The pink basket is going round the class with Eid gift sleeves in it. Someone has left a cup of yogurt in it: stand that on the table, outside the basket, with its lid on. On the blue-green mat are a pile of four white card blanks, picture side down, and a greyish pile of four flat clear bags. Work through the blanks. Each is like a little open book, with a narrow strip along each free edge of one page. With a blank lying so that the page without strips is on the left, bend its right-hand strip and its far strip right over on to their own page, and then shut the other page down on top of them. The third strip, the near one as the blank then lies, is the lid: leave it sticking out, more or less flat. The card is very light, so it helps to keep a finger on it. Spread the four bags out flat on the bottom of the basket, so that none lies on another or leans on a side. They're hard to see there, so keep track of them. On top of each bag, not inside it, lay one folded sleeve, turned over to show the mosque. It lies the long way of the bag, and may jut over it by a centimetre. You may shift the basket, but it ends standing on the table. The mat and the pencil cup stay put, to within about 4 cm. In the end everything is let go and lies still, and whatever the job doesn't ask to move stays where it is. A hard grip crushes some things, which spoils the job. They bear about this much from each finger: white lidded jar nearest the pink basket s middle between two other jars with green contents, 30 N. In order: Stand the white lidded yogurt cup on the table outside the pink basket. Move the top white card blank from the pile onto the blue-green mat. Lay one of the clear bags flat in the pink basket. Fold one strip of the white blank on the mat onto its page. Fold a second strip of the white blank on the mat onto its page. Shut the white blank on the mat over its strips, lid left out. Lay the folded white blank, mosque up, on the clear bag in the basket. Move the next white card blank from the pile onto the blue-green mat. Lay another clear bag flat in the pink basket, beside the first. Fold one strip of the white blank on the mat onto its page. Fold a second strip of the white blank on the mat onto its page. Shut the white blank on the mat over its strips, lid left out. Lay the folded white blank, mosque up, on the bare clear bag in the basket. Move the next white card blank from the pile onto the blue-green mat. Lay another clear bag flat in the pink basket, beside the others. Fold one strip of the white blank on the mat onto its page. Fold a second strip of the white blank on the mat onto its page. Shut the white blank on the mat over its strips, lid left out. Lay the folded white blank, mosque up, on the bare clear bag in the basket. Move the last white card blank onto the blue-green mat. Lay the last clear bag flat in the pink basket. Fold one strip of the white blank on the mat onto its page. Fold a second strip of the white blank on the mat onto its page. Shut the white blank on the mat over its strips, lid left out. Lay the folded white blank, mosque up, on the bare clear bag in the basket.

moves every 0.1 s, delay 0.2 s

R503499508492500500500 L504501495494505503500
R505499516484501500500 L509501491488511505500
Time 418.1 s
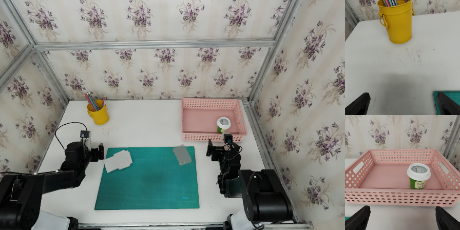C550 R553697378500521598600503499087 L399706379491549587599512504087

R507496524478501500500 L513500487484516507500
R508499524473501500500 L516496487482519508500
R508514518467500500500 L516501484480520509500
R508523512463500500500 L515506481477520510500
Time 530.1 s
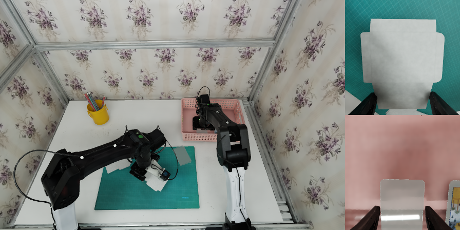C550 R537719411502595532600500496060 L470706342501600502447502415068

R500505498 L502504492497504503500
R500503499 L499504492498503502500
L499504492498503502500
L499504493498503502500
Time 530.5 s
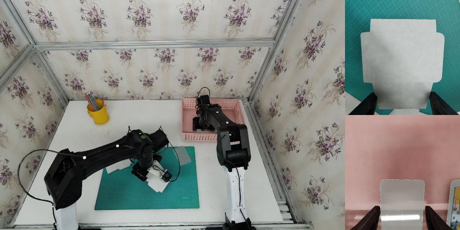C550 R538720411502595531600500496060 L472706342501600501444501417068

L499504493498503502500
L499504493498502502500
L498504495
L498504496
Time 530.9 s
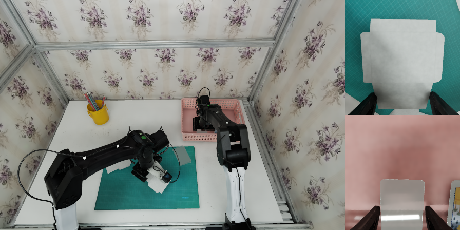C550 R538720411502595531600500496060 L472706341501600501442501418068

L498503498
L498503498
L498502498
hold
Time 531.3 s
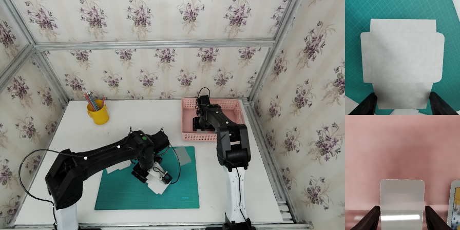C550 R538720411502595531600500496060 L472706340499600500442500419068

hold
hold
hold
hold
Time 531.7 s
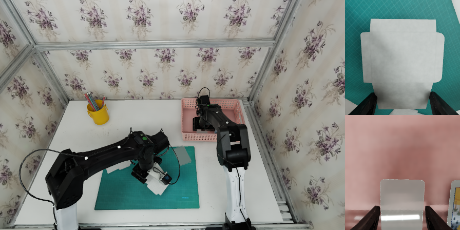C550 R538720411502595531600500496060 L471707340499600499442499419068

L499507503
L498515506
L497522509
L499524512
L500517513
L501514514502500498500
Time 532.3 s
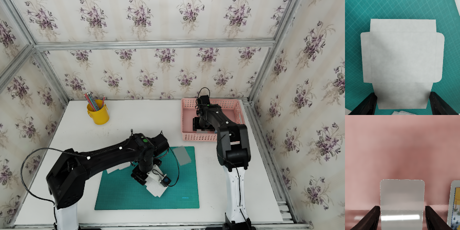C550 R538720411502595531600500496060 L470711339497600498441496419068

L501512513502500497500
L500513511
L499513510
L500508509
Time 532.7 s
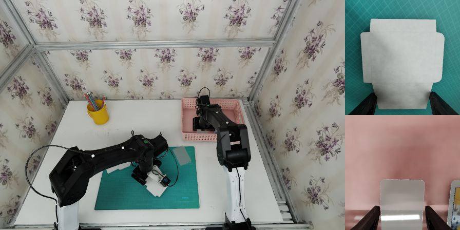C550 R538720411502595531600500496060 L470716341498600498441497419068

L501507509
L500508509
L499508509
L499509508
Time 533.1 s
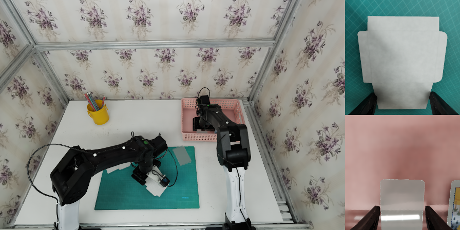C550 R538720411502595531600500496060 L469718342498600498441497420068

L499508508
L500506508
L500504507
L500502506
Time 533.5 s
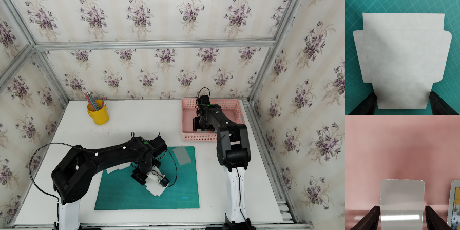C550 R538720411502595531600500496060 L469721343498600498441497420068

L500502506
L500502506
L500502506
L500501505
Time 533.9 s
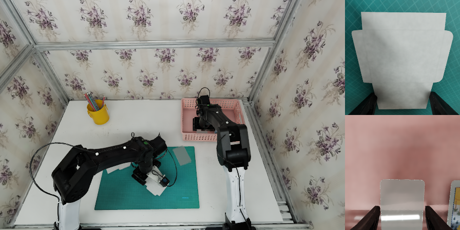C550 R538720411502595531600500496060 L469721343499600498441498420068

L500501503
hold
hold
L500500500500500500514
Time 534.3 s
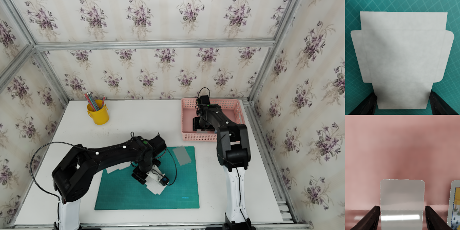C550 R538720411502595531600500496060 L469721344499600499441498419068

L500500500500500500512
L500500500500500500507
hold
hold
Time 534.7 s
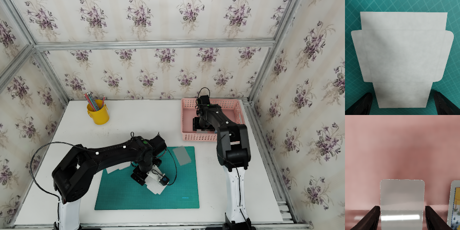C550 R538720411502595531600500496060 L469721344499600499441499419080

hold
R500500500500500500514 L500491500503500499500
R500500500500500499506 L500481500505500497500
R500500500500500500514 L500473500508500495500
R500500500500500500509 L502465500510500493500
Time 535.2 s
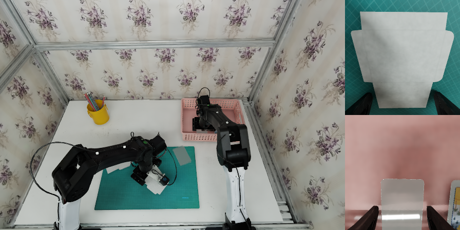C550 R538720411502595531600500496067 L469722344499600499441499419080

R500485500500500500507 L504465499514500490495
R500470500 L505472498516500489495
R500462501 L504481496515500491494
R499449505503500500500 L508485496517500489494
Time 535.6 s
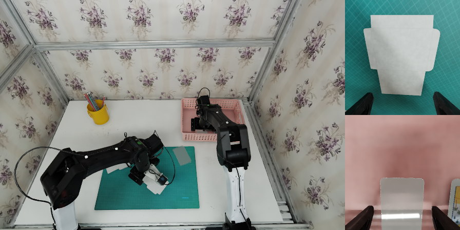C550 R538720410502595530600499496078 L468715343505600505441507420077

R499443504503500500500 L510486497519499487494
R499445502 L509486498519498487494
R499442499 L512482500521498486494
R499443495 L515481502522498484494
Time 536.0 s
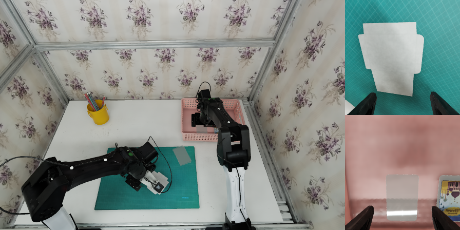C550 R538708412502595530600499496078 L466715337513598516440521423068

R499449494 L514483502520497485494
R491458483500495500500 L513482502521497484494
R483471470497490500500 L514481502522497483494
R481478467496489500500 L513481502520497484494
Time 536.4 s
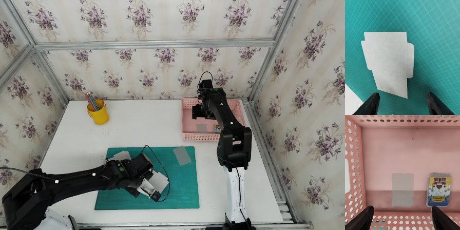C550 R538697412502595531600500496078 L467715334522593529442536427060

R475474464498486500500 L514479503520497484494
R473472465500485501500 L516478506520496483494
R471474462499484501500 L514480503520496482494
R478475473501488502500 L513480505516496485494
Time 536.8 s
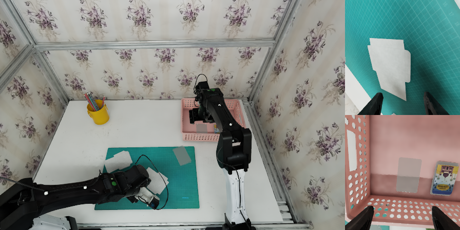C550 R533696402500597523600498506078 L468715331531586540445551434052

R478478473501488502500 L515484510512496487494
R478481470500487502500 L517488514509495489494
R473481463499485502500 L516496513507496490494
R477479473501488502500 L511499509506496493494
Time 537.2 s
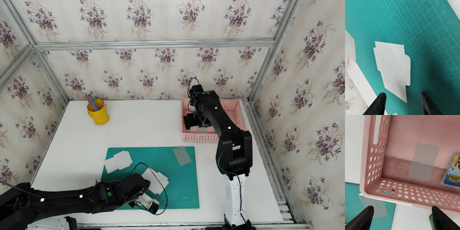C550 R526695393498598518598499519078 L469715330537579549449561440043

R477480472501487503500 L509494507505497494494
R478484470500487502500 L509487507505497493494
R475488463499485502500 L509486506505497493494
R470491461498484502495 L508487506505497493494
